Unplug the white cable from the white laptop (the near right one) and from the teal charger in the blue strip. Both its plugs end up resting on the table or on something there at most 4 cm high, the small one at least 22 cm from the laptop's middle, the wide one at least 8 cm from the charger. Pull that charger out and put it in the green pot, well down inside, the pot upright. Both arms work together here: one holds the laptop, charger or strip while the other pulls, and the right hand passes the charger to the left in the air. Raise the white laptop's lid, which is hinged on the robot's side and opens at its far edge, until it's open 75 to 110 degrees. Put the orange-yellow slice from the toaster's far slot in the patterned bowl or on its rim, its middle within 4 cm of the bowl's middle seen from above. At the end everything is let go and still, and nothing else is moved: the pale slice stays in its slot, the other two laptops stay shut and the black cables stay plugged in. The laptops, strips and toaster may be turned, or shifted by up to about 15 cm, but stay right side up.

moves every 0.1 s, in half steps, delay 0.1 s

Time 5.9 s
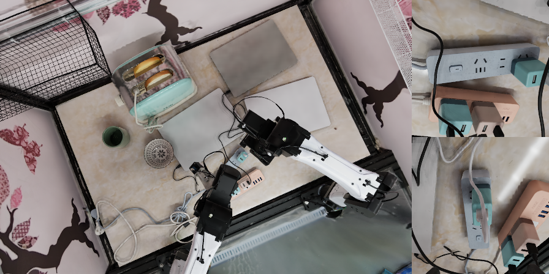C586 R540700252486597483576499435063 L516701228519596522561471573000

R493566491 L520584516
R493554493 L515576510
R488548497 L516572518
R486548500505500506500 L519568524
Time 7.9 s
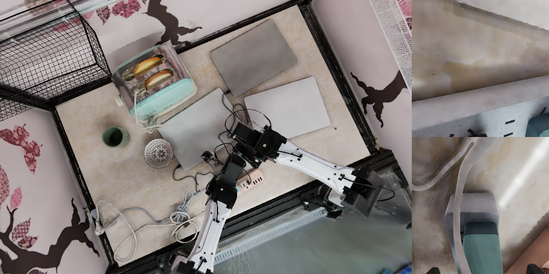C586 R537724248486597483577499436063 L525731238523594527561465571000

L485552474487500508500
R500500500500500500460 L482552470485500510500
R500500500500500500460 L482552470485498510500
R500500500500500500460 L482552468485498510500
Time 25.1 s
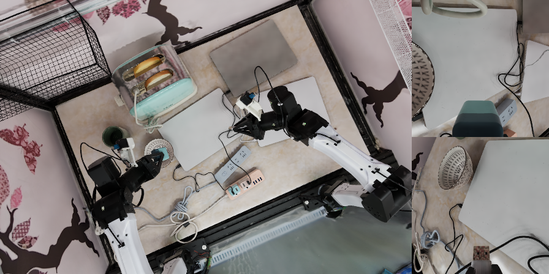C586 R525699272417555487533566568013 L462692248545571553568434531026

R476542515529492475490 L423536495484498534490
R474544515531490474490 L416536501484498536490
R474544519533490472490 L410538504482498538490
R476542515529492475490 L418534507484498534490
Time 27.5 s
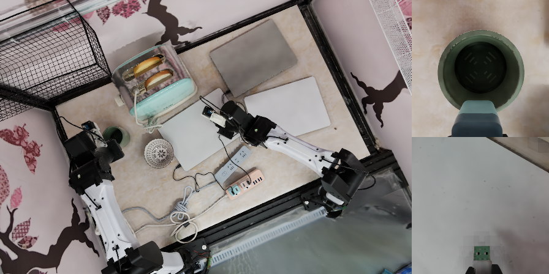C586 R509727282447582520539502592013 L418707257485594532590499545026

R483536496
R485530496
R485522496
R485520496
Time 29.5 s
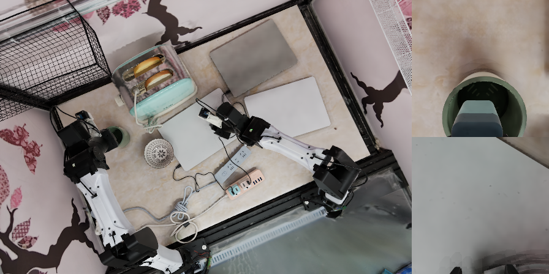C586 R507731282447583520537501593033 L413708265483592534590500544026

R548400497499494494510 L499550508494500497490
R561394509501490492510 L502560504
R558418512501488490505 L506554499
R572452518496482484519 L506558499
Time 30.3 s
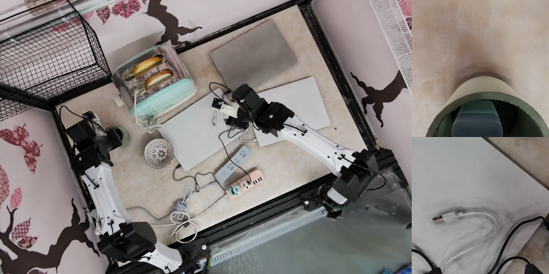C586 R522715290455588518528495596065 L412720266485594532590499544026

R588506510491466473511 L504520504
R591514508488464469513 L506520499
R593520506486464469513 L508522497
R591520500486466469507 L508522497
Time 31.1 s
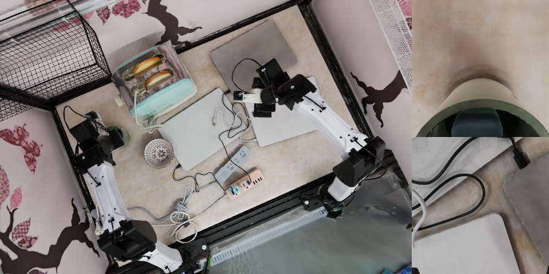C586 R547716300474596507499492600092 L413723267485594532590500544026

R598526497488468469500
R596524493489470471500
R573518490489476477500
R563514487490480479500 L498498498500500500514
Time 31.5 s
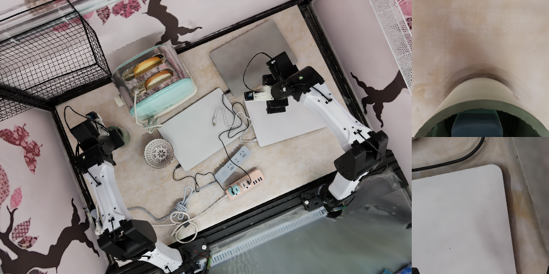C586 R559720304485599504486493599092 L413723267485594532590499544026

R555514484490482481500 L500498500500500500508
R555516484490484481500 L500498498500500500507
R553516484488486483500
R550516482486488485500
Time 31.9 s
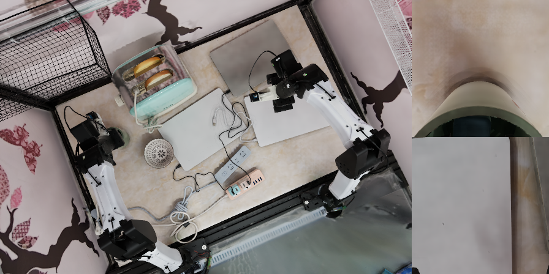C586 R565720305491599505477493597092 L413723267485594532590500544034

R546518477486490485500
R541516475486492485500
R539516475487494487500
R539518473485494488500
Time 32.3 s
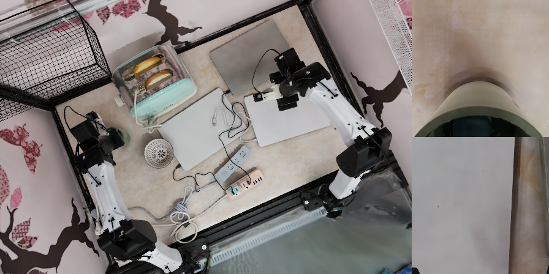C586 R569721307495600506473493596092 L413723267485594532590500544034

R539518471485494488500
R535518470483496490500
R528518467483498490500
R524516467483500492500
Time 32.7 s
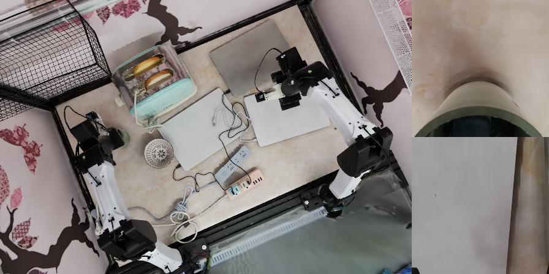C586 R571721308497600506470493595092 L413723267485594532590500544034

R524516467483500492500
R522514467483500492500
R522514467483500492500
R521514469485500494500
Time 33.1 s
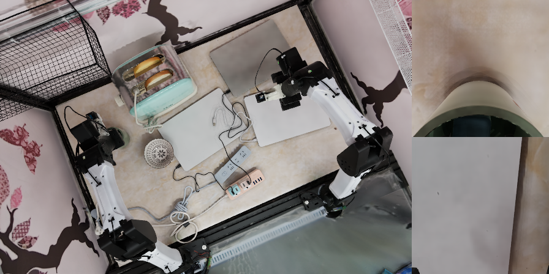C586 R572722307498600504470495595092 L413723267485594531590500544034

R516510478489500495500
R507504487494500499500
R500498496
hold
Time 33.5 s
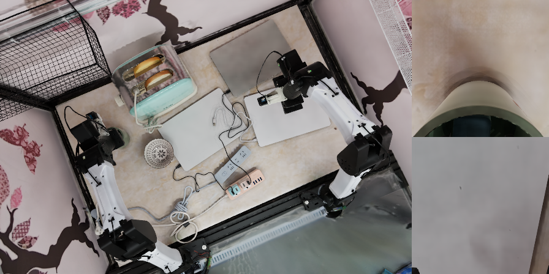C586 R574724303501600498470502595092 L413723267485594531590500544034

R496498502
R496498502
R496498502
R496498502
R496498502
R496498502
R496498502
R498498502
R498498502
R498498502
R498498502
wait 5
L498474502
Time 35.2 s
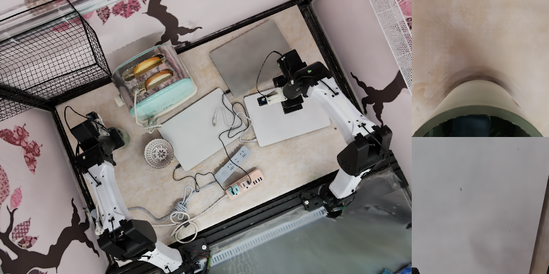C586 R574724303500600498470502595092 L413724266485594531590500544034

L496448504
L497424506
L493412511
L503422470
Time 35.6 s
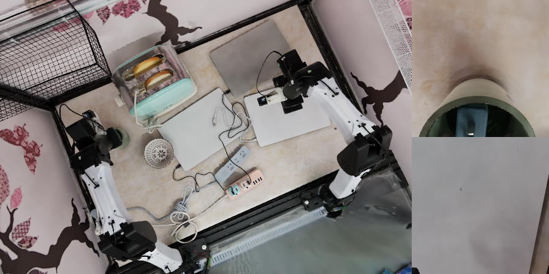C586 R574724303500600498470502595092 L412716267484593532590500544034

L510434428496502498500
L537452417494512497500
L551448432498522500500
L548456464504526502500
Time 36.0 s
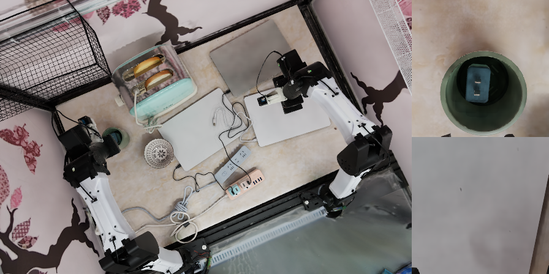C586 R574724303500600498470502595092 L416706258485594530590500543034

L562470481504532500500
L576482491502536500500
L584486495502538498500
L590480496504542500500
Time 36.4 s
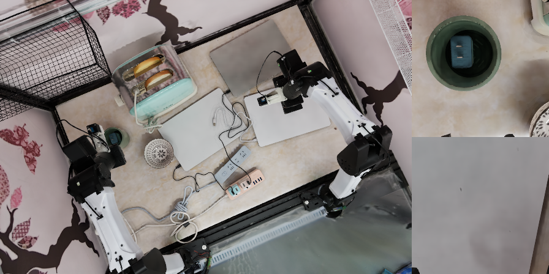C586 R574724303500600498470502595092 L425702252489594531595501531034

L588474494504542500500
L582476493504538500500
L586478496504540500500
L590482496502540498500
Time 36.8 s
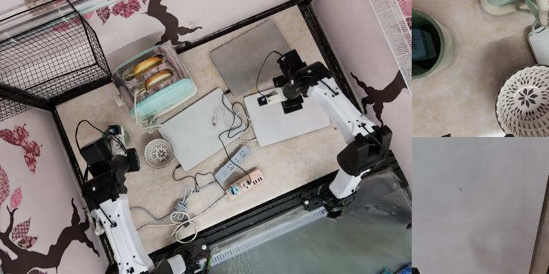C586 R574724303500600498470502595092 L438698251495594533599501512034

L584486497502538498500
L588486498502540498500
L591488500502540498500
L587490500502538498500
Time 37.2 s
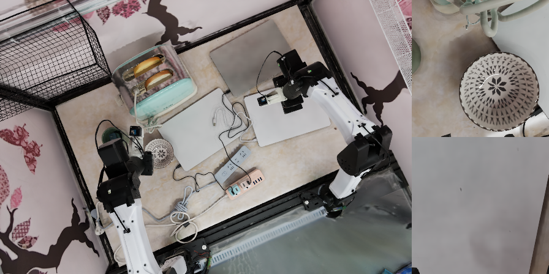C586 R574724303500600498470502595092 L451696250501594533600501493034

L589490504502538496500
L589492504502538496500
L585492506502536496500
L590490510502538496500
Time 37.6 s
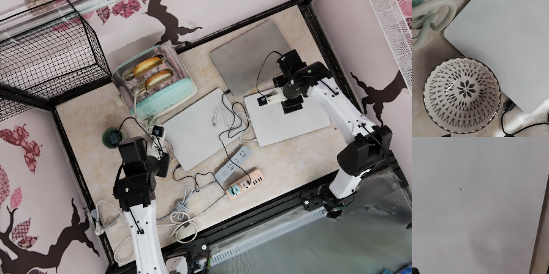C586 R574724303500600498470502595092 L464695250507594532597501475034

L590490512502540498500
L586488514502538498500
L589488520504538498500
L589492522502538496500
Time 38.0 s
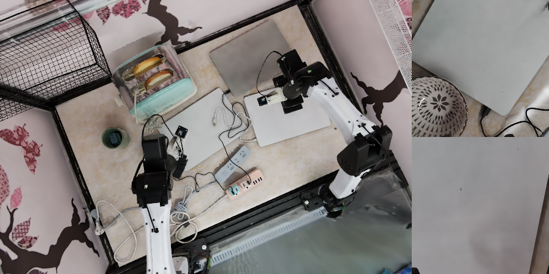C586 R574724303500600498470502595092 L478694250513595530590501457034

L585502523500536496500
L589508524496536496500
L591510522496538496500
L587506520496536496500
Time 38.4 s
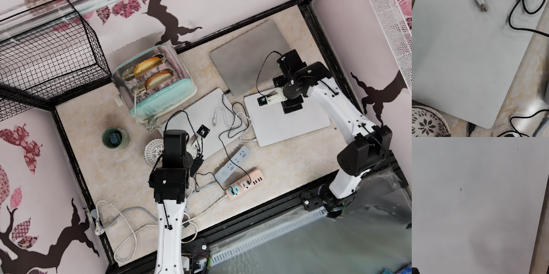C586 R574724303500600498470502595092 L491693253518594528581502441034

L589506518498538496500
L591506518496538496500
L589508518496538496500
L593510518495538494500
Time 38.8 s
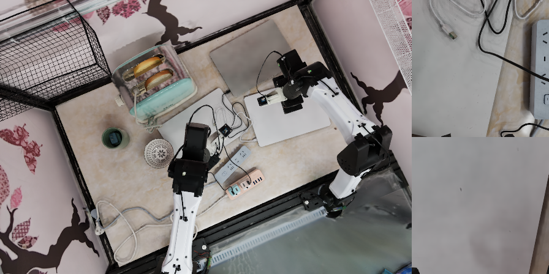C586 R574724303500600498470502595092 L504692255522594524568502427034

L594512514494538497500
L588512512494536497500
L592516512494538497500
L592522510492538497500
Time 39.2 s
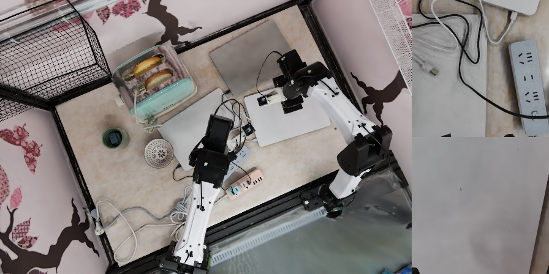C586 R574724303500600498470502595092 L518691258526594520554503416034

L582524509492534497500
L577544505492532497500
L573560502490528499500
L559558501490522499500
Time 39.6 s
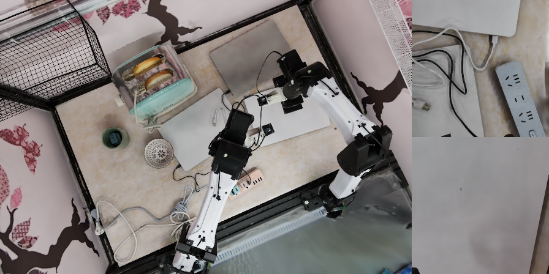C586 R574724303500600498470502595092 L530693260529594515540502408034

L551570508494516497500
L543582509496512496500
L540588514497508494500
L536562516501506494500
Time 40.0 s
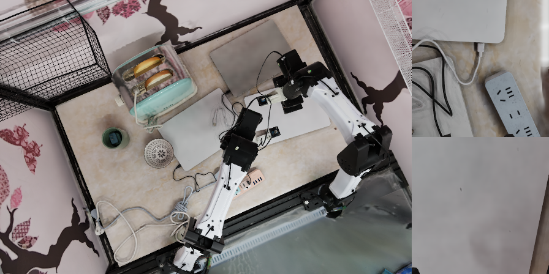C586 R574724303500600498470502595092 L536704259528596508533498406034

L535550522505504491500
L533548520503504492500
L528554515501502494500
L528550513499502494500
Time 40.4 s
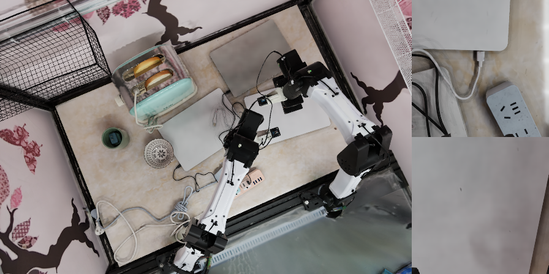C586 R574724303500600498470502595092 L538711261529595509532499405034

L525548511499502494500
L523542511499502494500
L521544510
L521544508495500494500
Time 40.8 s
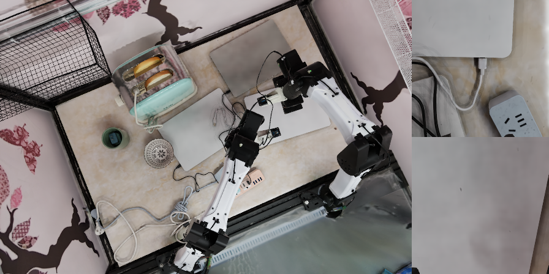C586 R574724303500600498470502595092 L540714262529595510531501405034

L521544506496500496500
L521550504494500497500
L518546502494500497500
L516542502494500497500
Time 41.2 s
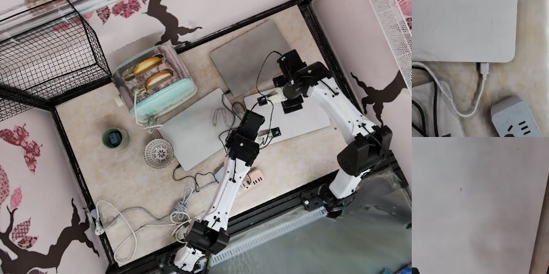C586 R574723303500600498470501595092 L541716262530595511531501405034

L514536502494500497500
L514532502494500497500
L514532500494500497500
L512526501494500497500
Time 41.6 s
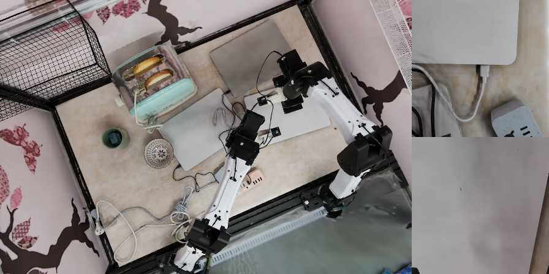C586 R574723303500600498470501595092 L541718262530595510531500405034

L510512501
L506500501
L504494504
L502492504
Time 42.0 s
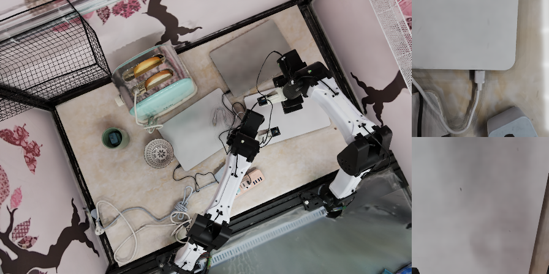C586 R574723303500600498470501595092 L542722262531595507531497405034

L502492504
L500492502
L500494502
hold
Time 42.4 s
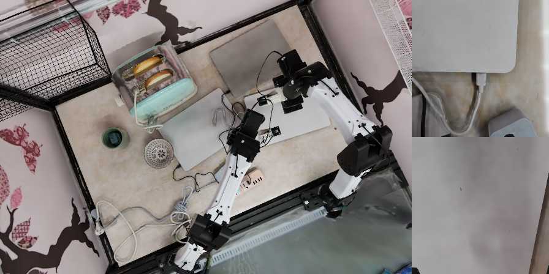C586 R574723303500600498470501595092 L543721263532595508531498405034

hold
R502520500 L508526501
R502542500 L518556502
R502550502 L523570503
R501552506 L522586500
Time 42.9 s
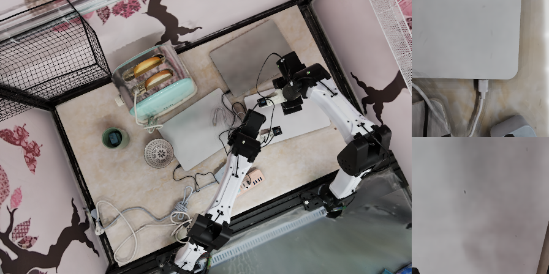C586 R574726302501600497470503595092 L545723263533594509531499405034

R499554512 L519586504
R499550510 L515578506
R499542510 L513568509
R499534510 L509554505
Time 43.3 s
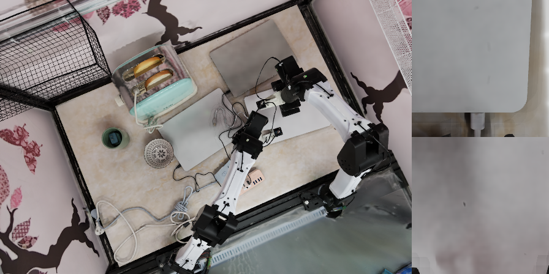C586 R574732302500600499470501595092 L549735264532594508530498405034

R501536508 L502538502
R502540504 L498526498
R504542502 L494520497
R504546500496500496500 L491522495
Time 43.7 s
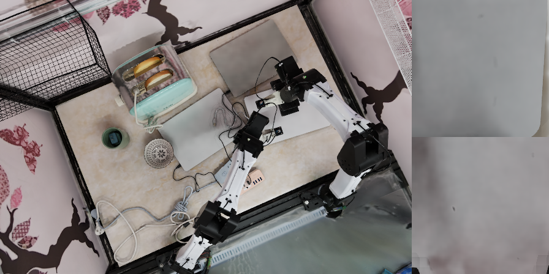C586 R574732303499600501470499595092 L550737265533594509530498405034

R504548500496500496500 L491522493
R504550500494500497500 L491522493
R504552500494500497500 L491520493
R504552500494500497500 L491520495
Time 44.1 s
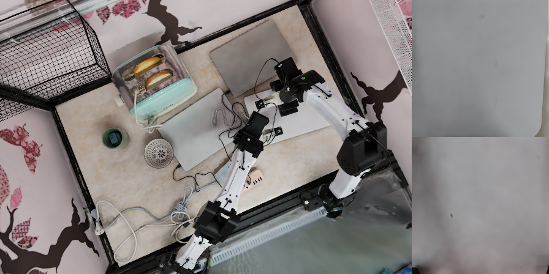C586 R574735303499600501470498595092 L550737265533594509531498405034

R506554497494500497500 L491520495498500504466
R506558495493500495500 L491520493498500504466
R506558495493500495500 L493520491496500504484
R508558495491500495500 L491520495499498506491
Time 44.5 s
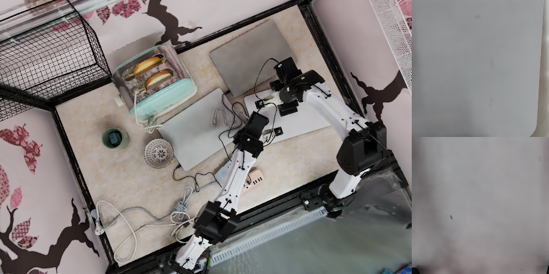C586 R574735304499600501470498595092 L550737264534594509530498405009

R508558495491500495500 L491520495499498506491
R508558495491500495500 L491520495499498506491
R507558493491500495500 L491520495
R508558495491500495500 L491520495
R508558495491500495500 L491520495
R508558495491500495500 L491520495
R508558495491500495500 L473516489
R508558495491500495500 L454512483
R508558495491500495500 L435508477497500506491
R508558495491500495500 L424504472495500507491
